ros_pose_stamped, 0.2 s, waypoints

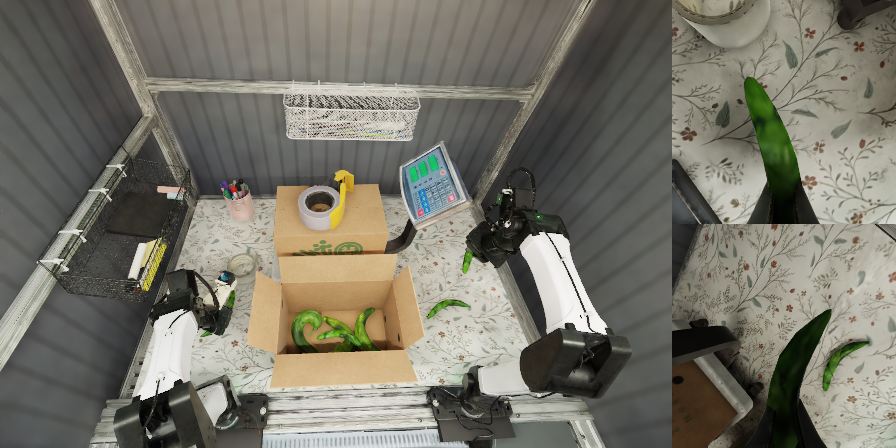R 323 -337 236, 41 7 -91, -68 -64 -35, 13. L 219 338 87, 37 -15 -92, -38 -92 0, 13. Camera -120 69 897, 63 -5 -77, -4 -100 3
right_pose: {position: {x: 0.3235, y: -0.3365, z: 0.2356}, orientation: {x: -0.888, y: 0.408, z: -0.176, w: 0.119}}
right_gripper: {position: 0.0134}
left_pose: {position: {x: 0.2193, y: 0.3384, z: 0.0872}, orientation: {x: 0.960, y: -0.191, z: 0.199, w: 0.039}}
left_gripper: {position: 0.0131}

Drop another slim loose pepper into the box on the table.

right_pose: {position: {x: 0.2962, y: -0.3011, z: 0.2550}, orientation: {x: -0.887, y: 0.411, z: -0.156, w: 0.143}}
right_gripper: {position: 0.0000}
left_pose: {position: {x: 0.2193, y: 0.3384, z: 0.0872}, orientation: {x: 0.961, y: -0.191, z: 0.198, w: 0.039}}
left_gripper: {position: 0.0000}
